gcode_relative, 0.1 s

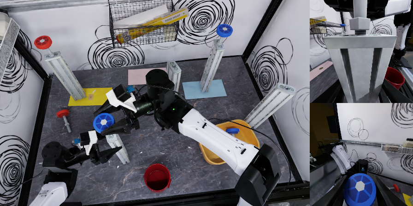R 230 152 388, -45 89 0, 89 45 1, 57. L 235 146 230, 36 -93 2, -93 -36 -1, 61. Camera 15 4 865, 50 1 -87, -1 -100 -1

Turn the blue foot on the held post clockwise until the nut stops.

T1 G91 G1 X0.2 Y-0.6 Z0.0 A0.0 B0.0 C-4.1 S38.9
T2 G91 G1 X0.0 Y0.0 Z0.0 A0.0 B0.0 C0.0 S38.8
